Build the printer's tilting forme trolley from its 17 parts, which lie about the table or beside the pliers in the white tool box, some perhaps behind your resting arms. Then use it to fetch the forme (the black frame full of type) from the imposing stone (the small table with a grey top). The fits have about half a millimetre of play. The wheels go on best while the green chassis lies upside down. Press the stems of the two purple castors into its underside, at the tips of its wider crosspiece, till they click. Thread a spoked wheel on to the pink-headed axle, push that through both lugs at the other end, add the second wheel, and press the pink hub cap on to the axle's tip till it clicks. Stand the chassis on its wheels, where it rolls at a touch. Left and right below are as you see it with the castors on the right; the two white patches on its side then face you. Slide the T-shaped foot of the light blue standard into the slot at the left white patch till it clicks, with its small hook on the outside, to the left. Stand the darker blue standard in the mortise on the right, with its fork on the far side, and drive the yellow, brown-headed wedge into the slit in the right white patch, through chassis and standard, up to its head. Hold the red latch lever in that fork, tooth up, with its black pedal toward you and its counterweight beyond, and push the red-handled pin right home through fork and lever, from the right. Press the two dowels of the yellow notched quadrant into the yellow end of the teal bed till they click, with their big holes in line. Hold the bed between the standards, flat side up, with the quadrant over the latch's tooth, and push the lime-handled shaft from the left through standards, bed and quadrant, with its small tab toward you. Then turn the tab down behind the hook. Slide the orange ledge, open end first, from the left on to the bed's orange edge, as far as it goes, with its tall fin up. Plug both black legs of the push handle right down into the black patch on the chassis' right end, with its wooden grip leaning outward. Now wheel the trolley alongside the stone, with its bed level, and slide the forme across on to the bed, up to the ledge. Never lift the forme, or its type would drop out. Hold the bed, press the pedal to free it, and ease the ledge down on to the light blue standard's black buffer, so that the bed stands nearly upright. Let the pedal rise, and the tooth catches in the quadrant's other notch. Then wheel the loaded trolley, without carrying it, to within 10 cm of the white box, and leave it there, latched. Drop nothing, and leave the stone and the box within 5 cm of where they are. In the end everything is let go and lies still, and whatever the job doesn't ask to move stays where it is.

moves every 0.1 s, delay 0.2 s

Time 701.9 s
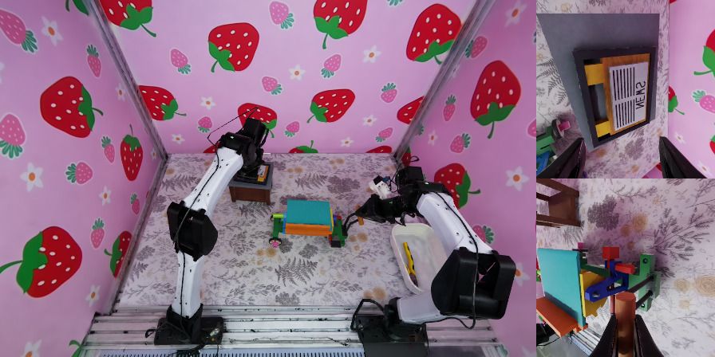C551 R573681359444578529581559497015 L484669400505590543518457588066

L494523496490496501500
L496522495491498502500
L496522494492499502500
L496522495492499503500
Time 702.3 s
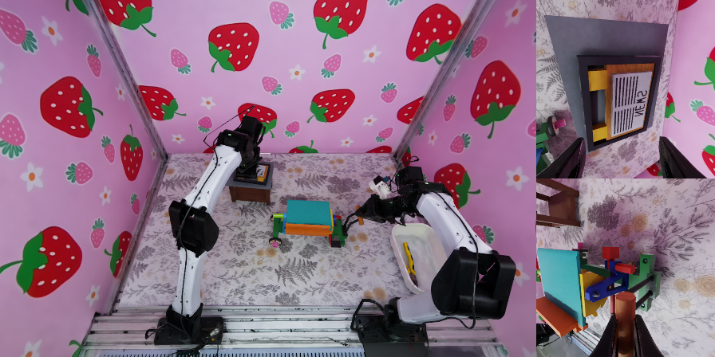C551 R573681359444578529581559497015 L482670401506591541511459590066

L496522495492500503500
L496520496493500503500
L497514497495500502500
L498506498
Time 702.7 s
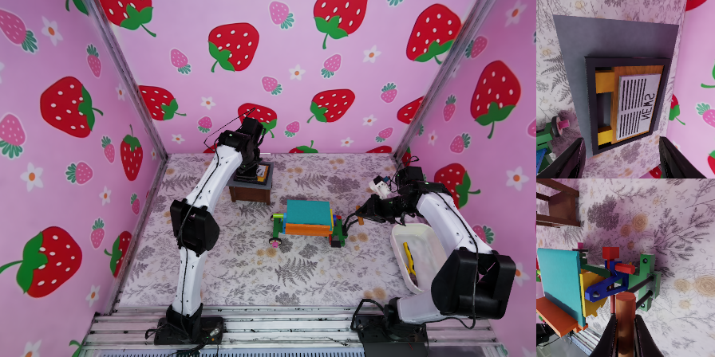C551 R573681359444578529581559497015 L482673400505593537511463592066

L499501498
hold
R501501497500501500490
R501501495500502500490
R500502490499504500490
R499502486499506500490
R496502482499508500490
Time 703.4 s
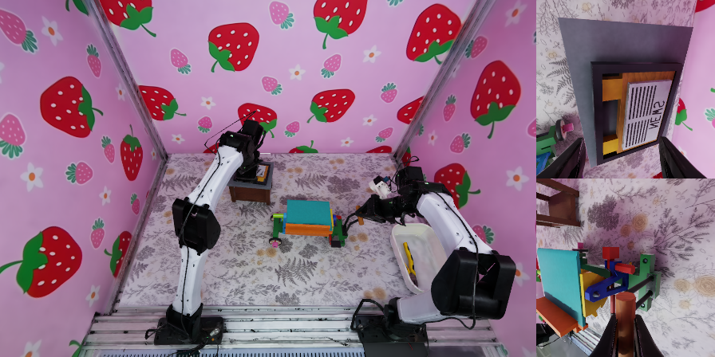C551 R573681358444577530581559497015 L481675400504594534511465593066

R492502479498509500490
R488502478497511500490
R485503478497511501490
R481503479497511502490
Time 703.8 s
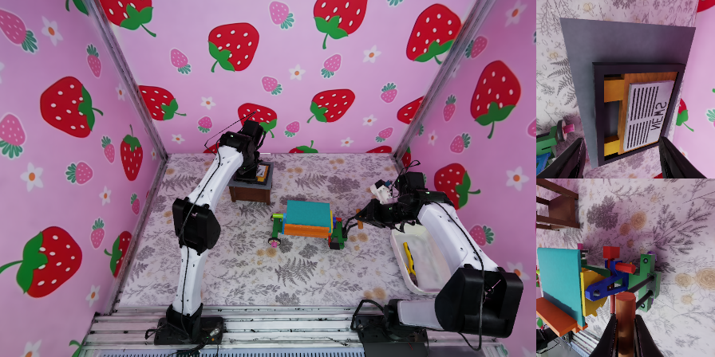C551 R572681354447578535581558494015 L481676399504594534511466593066

R480503481497511503490
R478503483497510503490
R478503485497509503490
R477504487496509503490
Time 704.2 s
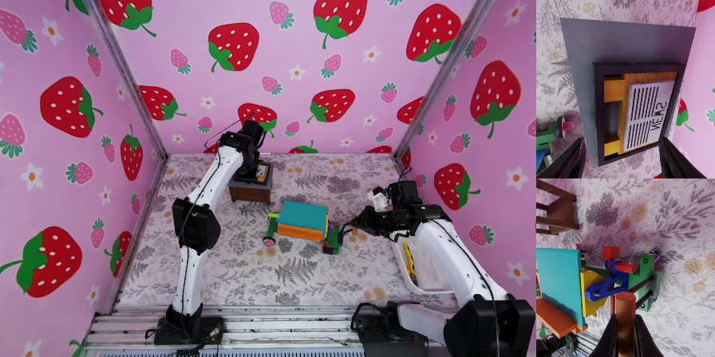C551 R566681349452578539581557486015 L481676399504594534511466593066

R476504489496508503490
R475504491496508503490
R475504492496507503490
R475504494497507503490
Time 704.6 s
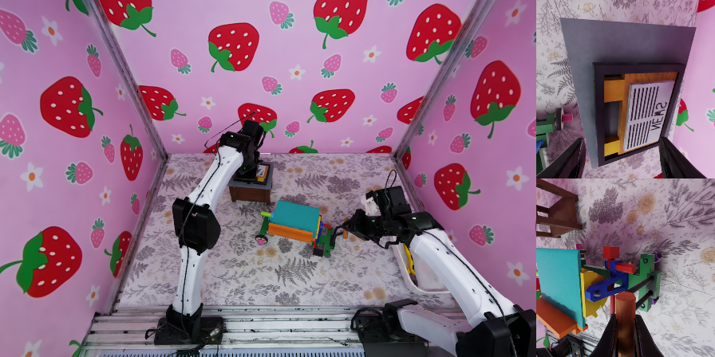C551 R558681346454578542580557481015 L481676399504594534511466593066

R475504496497506503490
R474504499497505503490
R473504503497504503490
R473504506497503502490
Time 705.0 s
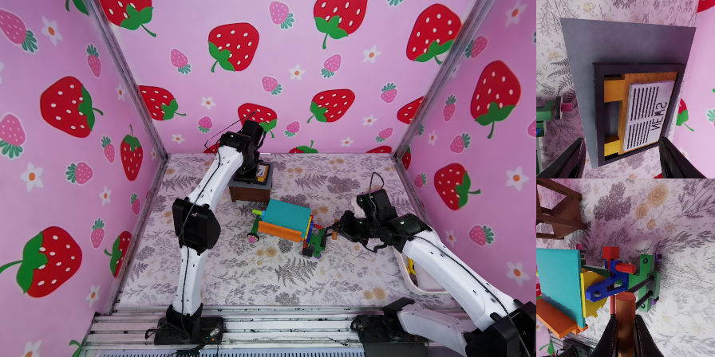C551 R550681346456578544579557478015 L481676399504594534511466593066

R475504508496502502490
R485504505496502501490
R489504504496502501490
R491504503497502500490
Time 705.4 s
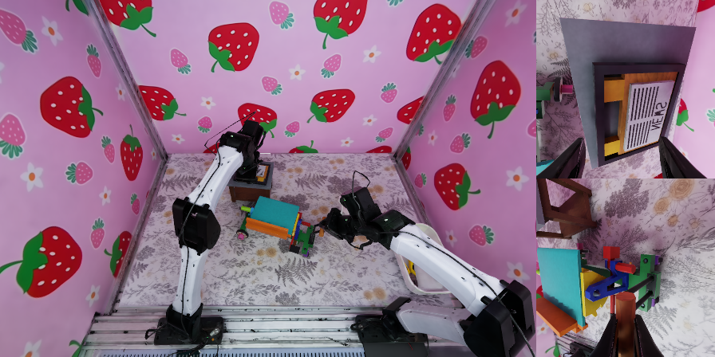C551 R539681349454577544578559478015 L481676399504594534511466593066

R490504503497501500490
R491504504497501500490
R493503503497501501490
R495503502497501501490
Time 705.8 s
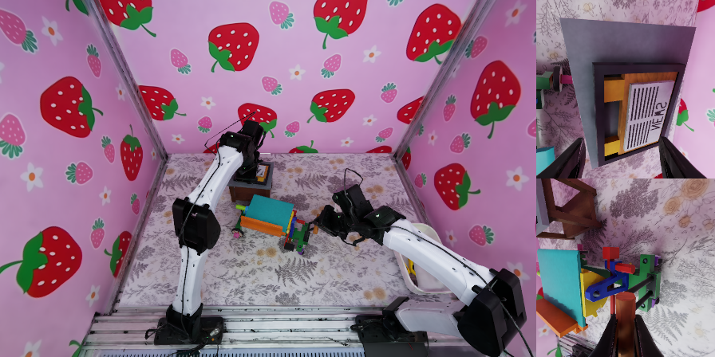C551 R536681351454577544578558478015 L481676399504594534512466593066

R496503502497501501490
R495502502
R494501503498500501490
R496501501
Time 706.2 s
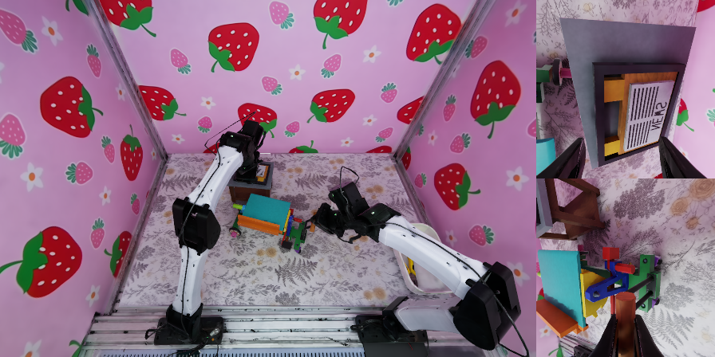C551 R534681353454577544578559478015 L481676399504594534512466593066

R498501500
hold
hold
hold
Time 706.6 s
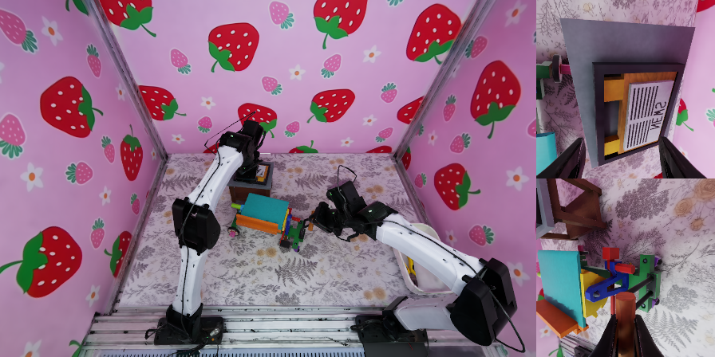C551 R533681353454577543578559479015 L481676399504594534511466593066

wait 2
R500501498
hold
R499502496497501501490 L500500501500500500495
R499503493497502500490 L500500501500500500495
R497504490497504500490 L500500501500500500495
R495505486497505500490 L500500501501500500495
R492505485497506500490 L500500501501500500495
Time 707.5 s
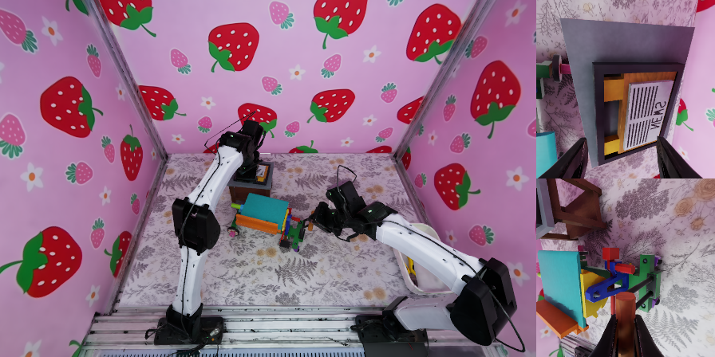C551 R532681353454577544578559478015 L481675399504594534511466593061

R491505485497507500490 L500500501500500500495
R490505488497506500490 L500499501500500500495
R489505491497505500490 L500499501501500500495
R489505497497503500490 L501499501501500500495
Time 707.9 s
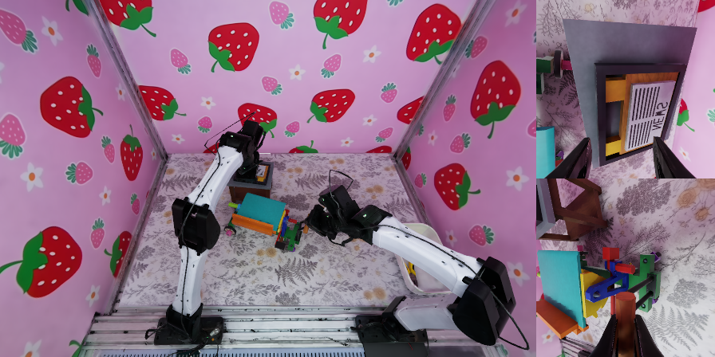C551 R528681350457578546577558474015 L481676399503594534512466593053

R487505502497501500490 L500500501500500500495
R488504509497498500490 L500500501500500500495
R489504514498496500490 L500500501500500500495
R491504519498493500490 L500500501500500500495
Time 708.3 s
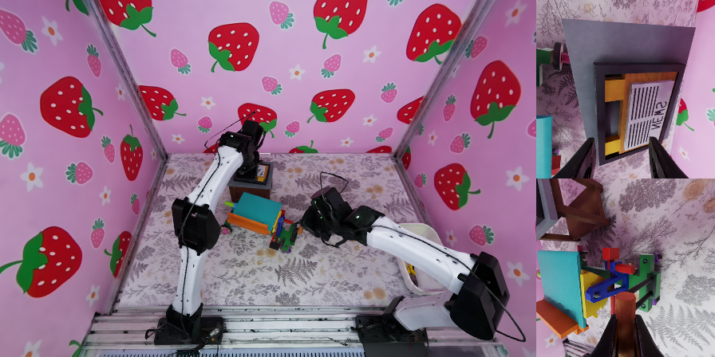C551 R524681351458578546576558472015 L481676399504594534512466593047

R491504521498490500490 L500500501500500500495
R494504524498488499490 L500500501500500500495
R497504523499487499490 L500501500500500500495
R500504516499489499490 L500502500500500500495
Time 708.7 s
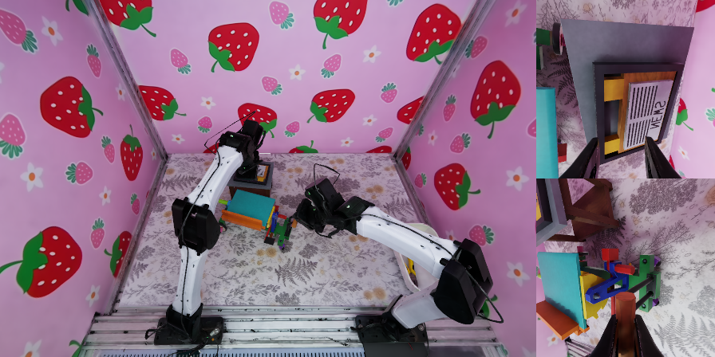C551 R520681357454578543577559475015 L481675399504594534512465593040

R503504512499490498490 L500503500499500500495
R503504511499491498490 L500503499499500500495
R503504511499491498490 L500502500499500500495
R503503509499492499490 L500503499499500500495
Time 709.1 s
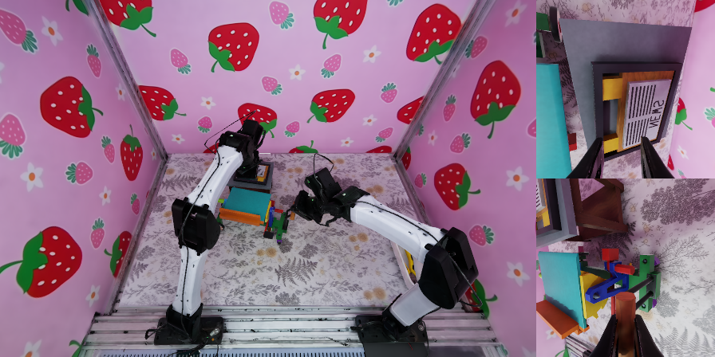C551 R518681364450577539578559482015 L481675399504594535512465593032

R503503507499492499490 L500502500499500500495
R502502506499493499490 L500502500499500500495
R502502504499494499490 L500502500499500500495
R502501504499494499490 L500502500500500500495
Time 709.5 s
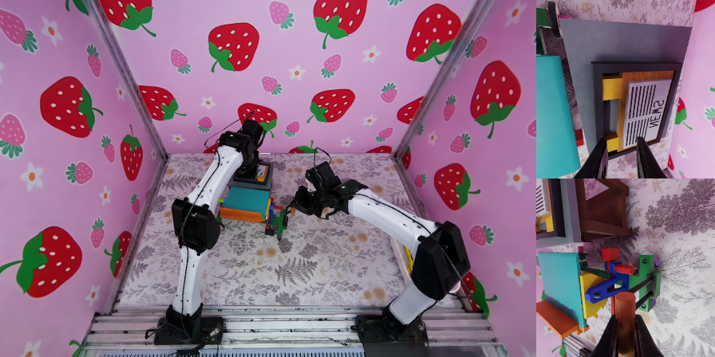C551 R518681368449577537580559487015 L481675399504594535512465593025

R502500504499494500490 L500502501500500500495
R502501503499495500490 L500502500500500500495
R502501500500496500490 L500503499499500501495
R502501498499497500490 L500503499499500501495
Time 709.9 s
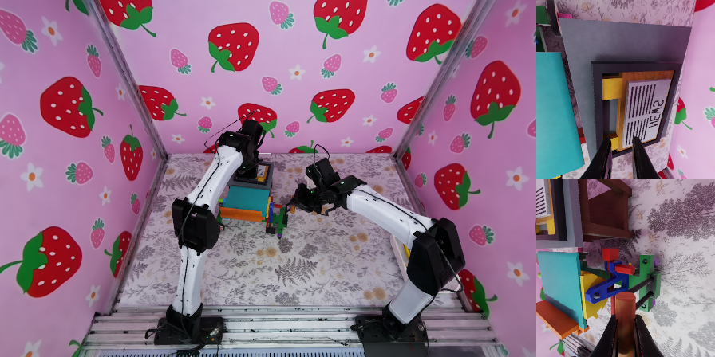C551 R518681370448578535580559489015 L481675399504594535511465593018

R502501498499497500490 L500502499499500500495
R502501498 L500502500500500500495
R502501498 L500502500500500500495
R501501498 L500502500500500500495
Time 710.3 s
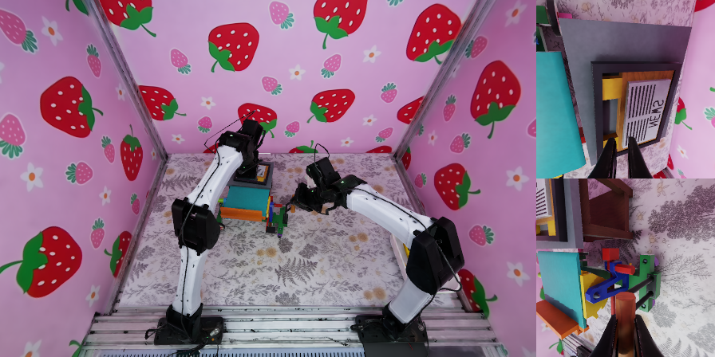C551 R518681370447578535580559490015 L481675399504594535511465593009

R501501498
hold
hold
hold
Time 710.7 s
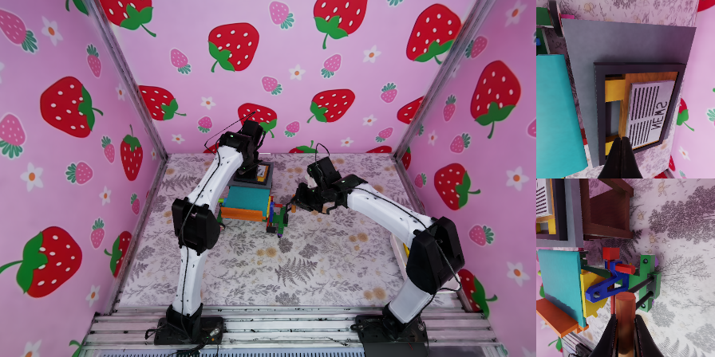C551 R519681370447577534580559492015 L481676399504594534512466593000

L500498501
L500498500
L500498500
L500497500
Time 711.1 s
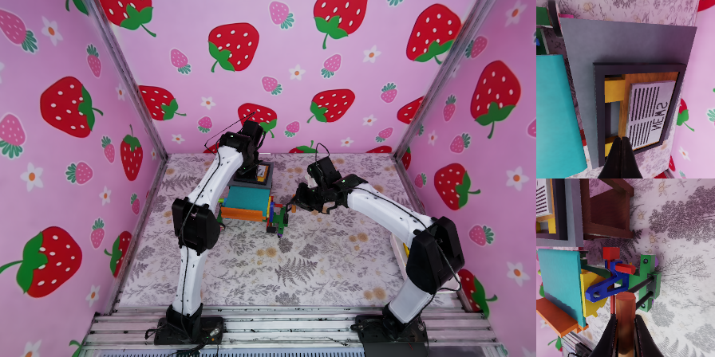C551 R519681370446577534580559492015 L481676399504594534512466593000

L500495500
L500495500
L500496500
L500496500
L500496500
L500496500
L500496500
L500496500
L500496500
L500497500
L500498500
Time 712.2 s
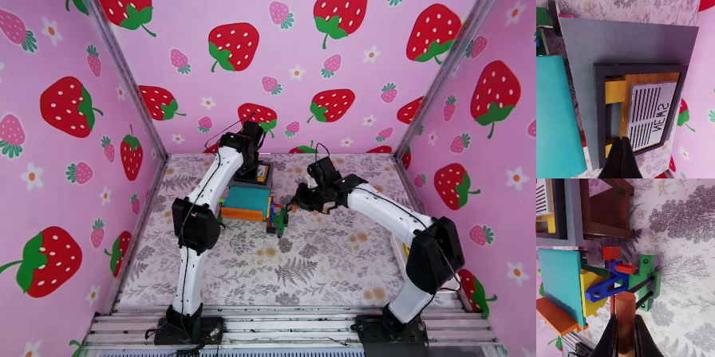C551 R519681370446578533580559492015 L481676399504594534512466593000

hold
hold
hold
L501505500503501500500
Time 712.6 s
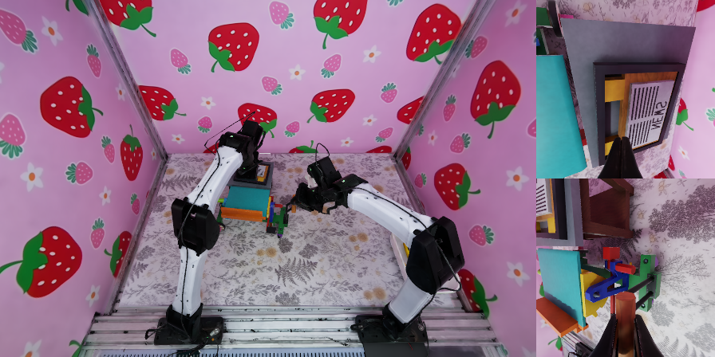C551 R519681370446578533580559492015 L481676399504594534512466593000

L501510500505501500500
L501513500507502500500
L503510504507501500500
L504509508506501500500
L503510508504500501500
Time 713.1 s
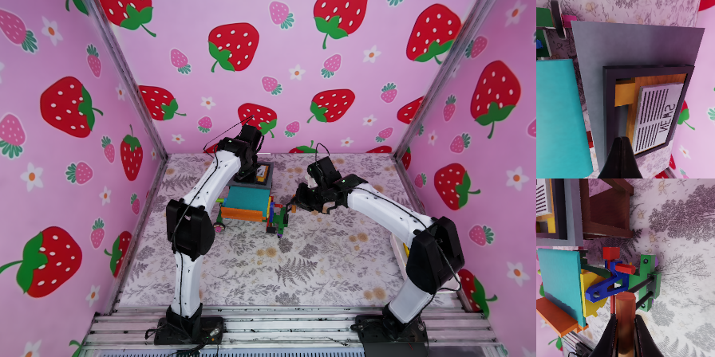C551 R519681370446578533580559492015 L481678397505593537512463592000

L501512505
L500513502
L500513501
L500511500
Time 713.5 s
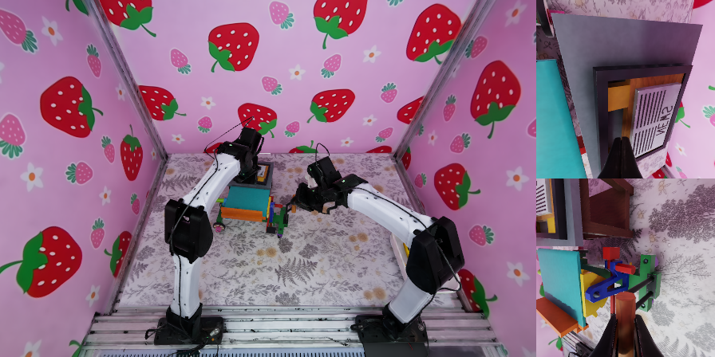C551 R519681370446578533580559492015 L481679399506591540512459591000

L499508500
L499505500
L499505499
L499506499
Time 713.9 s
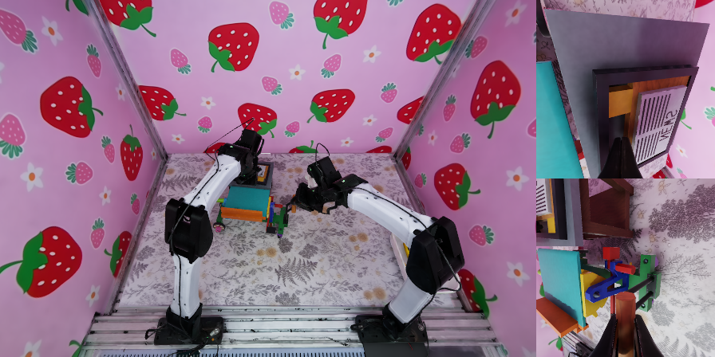C551 R519681370446578533580559492015 L482681400506591541512459590000

L499506499
L499505498
L500504498
L501502499
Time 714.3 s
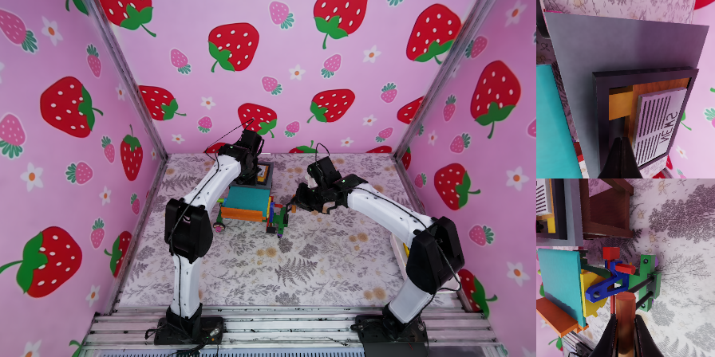C551 R519681370446578533580559492015 L481682400505591541512459590000

hold
hold
hold
hold
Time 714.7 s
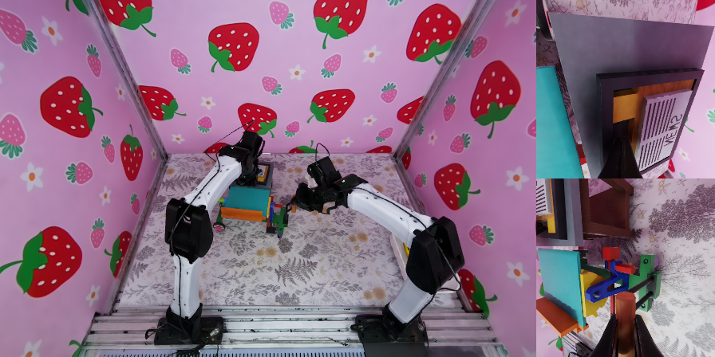C551 R519681370446578533580559492015 L481683399504591540512459591000

L499500500496501500500
L498500499492501500500
L498501499489500501500
L500513496484501501500
L498524487482500502500
L497528479482500502500
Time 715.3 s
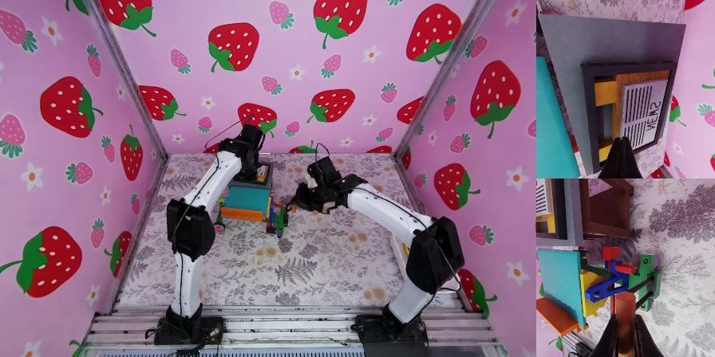C551 R519681370446578533580559492015 L482676401505591541513459590000

L495524476485500502500
L496519479487500501500
L497517480489499500500
L497513480490499500500
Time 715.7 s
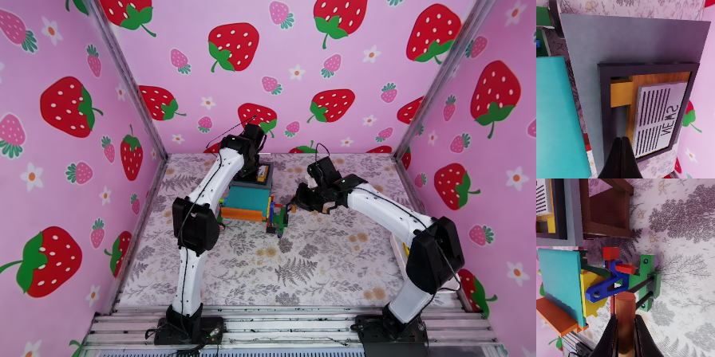C551 R519681370446578533580559492015 L482679398503595532514468594000

L497511479491499500500
L497509478490499500500
L497509477490499500500
L498508477490499499500
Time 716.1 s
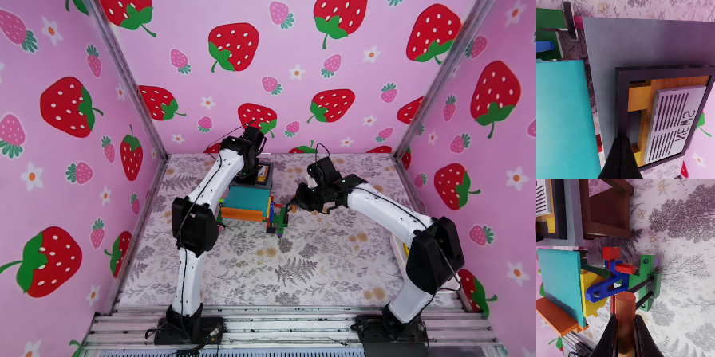C551 R519681370446578533580559492015 L481681395502596528515472595000

L498507477491499499500
L499504477492498499500
L499503478492498499500
L500503478492498499500
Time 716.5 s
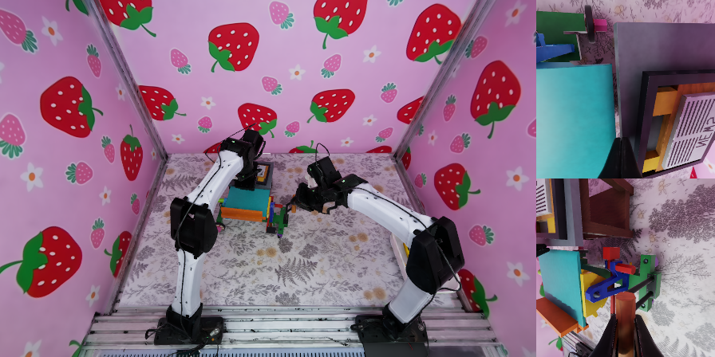C551 R519681370446578533580559492015 L480683391501598522515478596000

L499504478491499499500
L499505477491499499500
L499505476491499499500
L499504476491498499500
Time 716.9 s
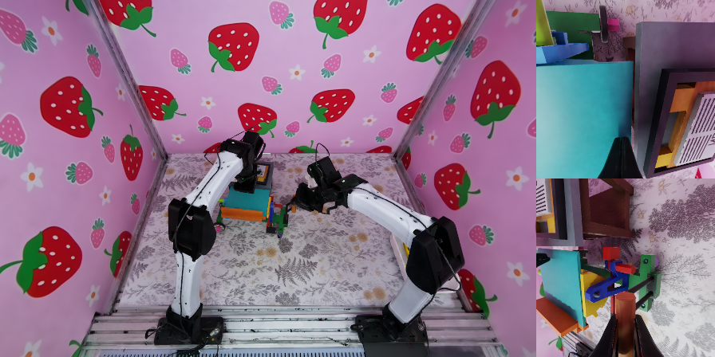C551 R519681370446578533580559492015 L479683387501598519515481597000

L499503476492498499500
L499503477492498499500
L498504476492498499500
L499504477492498499500
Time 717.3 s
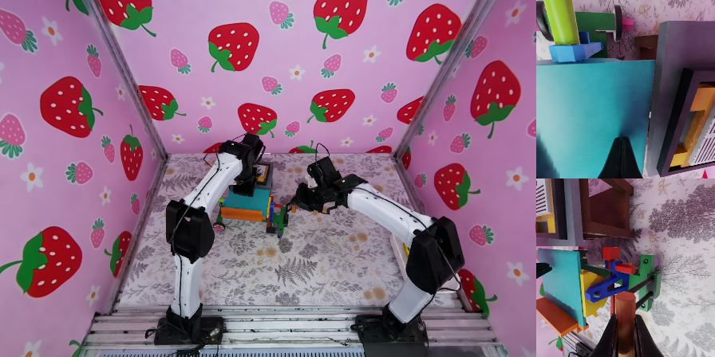C551 R519681370446578533580559492015 L479683382501599515515485598000

L498505477493498499500
L499504478493498499500
L499504478494498499500
L500503480495498499500
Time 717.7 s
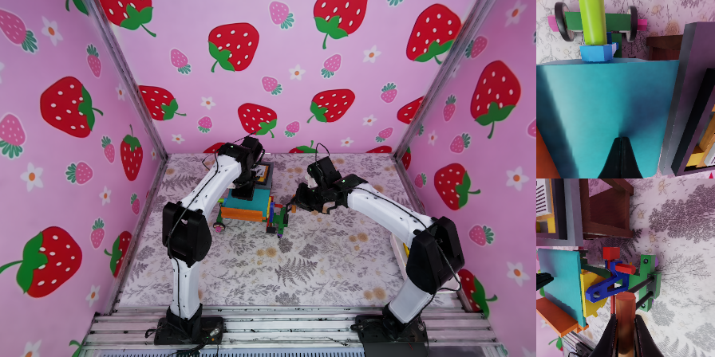C551 R519681370446578533580559492015 L478683378500599512515488598000

L500504479496498499500
L500503482497498499500
L500503487497498498500
L500503489497498498500
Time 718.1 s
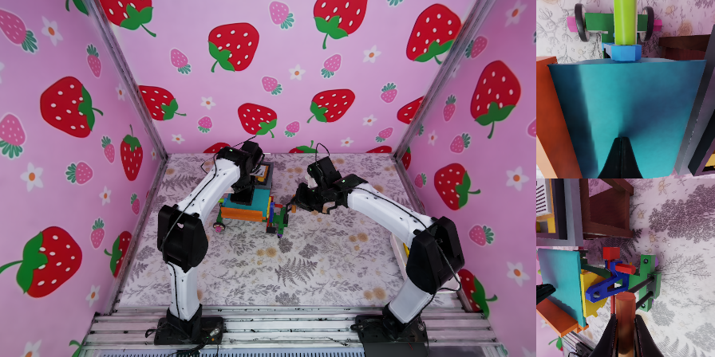C551 R519681370446578533580559492015 L478684373500599510515490598000

L500504489497498499500
L500504487496498499500
L500503487497498499500
L500503486497498499500
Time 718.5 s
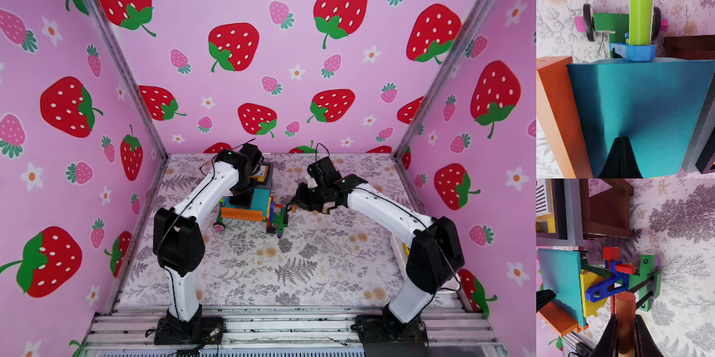C551 R519681370446578533580559492015 L477684370500599510515490598000

L500504486497498499500
L500503490497498499500
L501504493497498499500
L500504495497498499500
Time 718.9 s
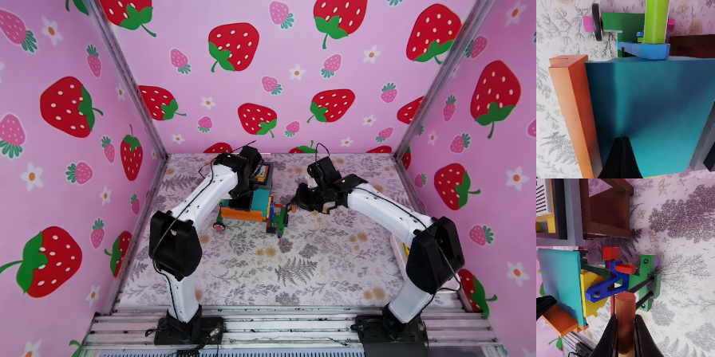C551 R519681370446578533580559492015 L477683367500599511516490598000

L500504494496498499500
L500504494496498499500
L500504494496498499500
L500504494496498499500
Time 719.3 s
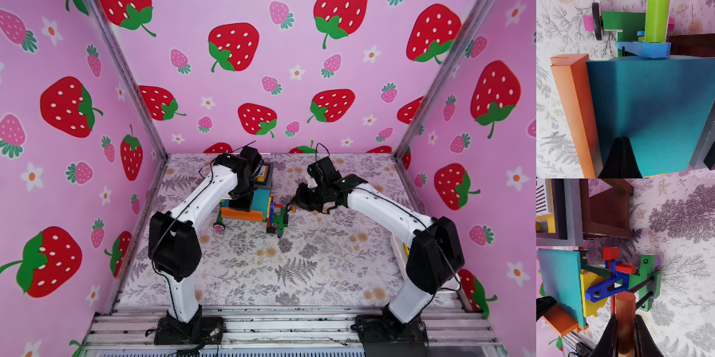C551 R519681370446578533580559492015 L477683367501599511515489598000

L499504494497499500500
L499503495497499500500
L499502497
hold
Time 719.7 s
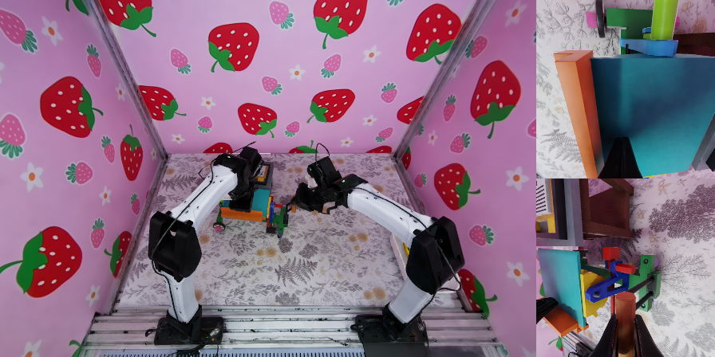C551 R519681370446578533580559492015 L478684366502600509514491599000

hold
hold
hold
hold
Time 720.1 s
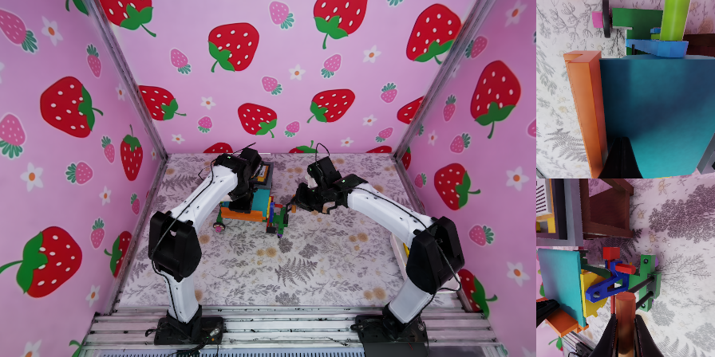C551 R519681370446578533580559492015 L477684365501600508514492599000

L501491509
L501481517502500500500
L502479527504500500500
L501484530503500501500
L498495532502500502500
L498502535503501502500
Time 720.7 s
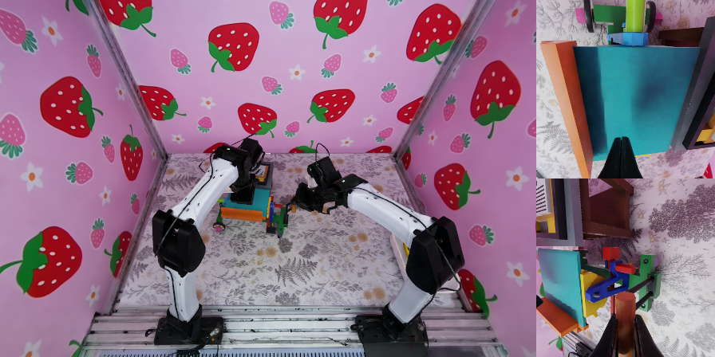C551 R519681370446578533580559492015 L480676373504599514513486598000

L498505536503501502500
L498505538505501502500
L497504528504501503500
L497505525503502503500
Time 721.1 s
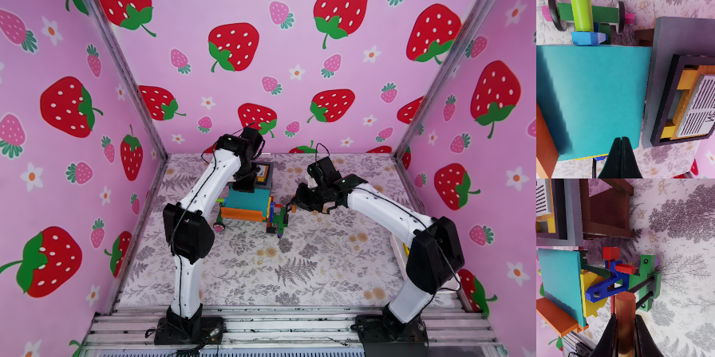C551 R519681370446578533580559492015 L481675383505598517512482598000

L497505524503501503500
L497505527504501503500
L495507519502501503500
L495509516501501503500
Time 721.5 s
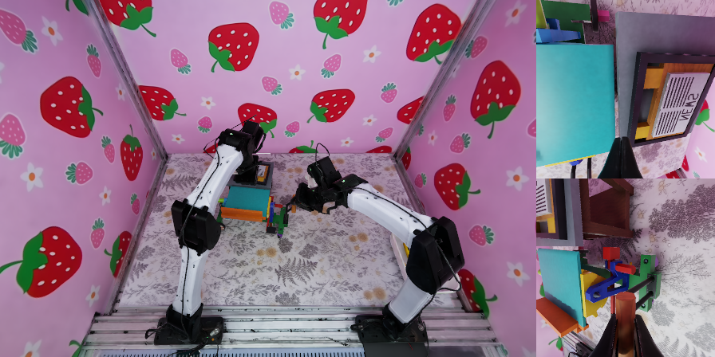C551 R519681370446578533580559492015 L482675392506597522512477597000

L495509514501501503500
L495509515501501503500
L495510515501501503500
L495510515501500503500
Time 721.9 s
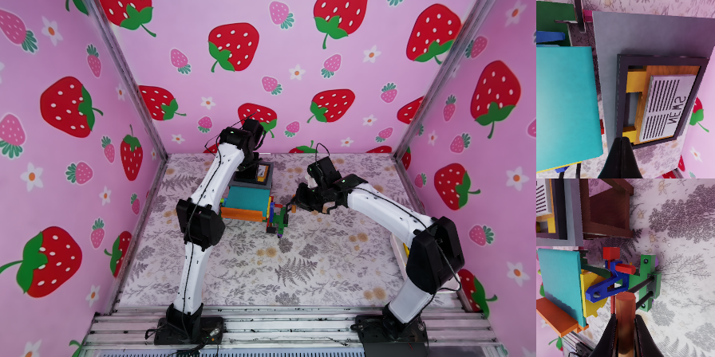C551 R519681370446578533580559492015 L482675395506597523512476596000

L495510514501500503500
L495510513501500503500
L495510511501500504500
L494509508500501504500
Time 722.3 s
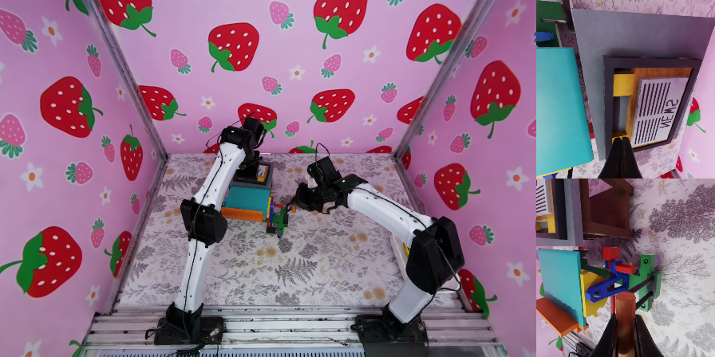C551 R519681370446578533580559492015 L483676398506597525512475596000

L494507507500501503500
L495507506500501503500
L494507505500500503500
L495508505
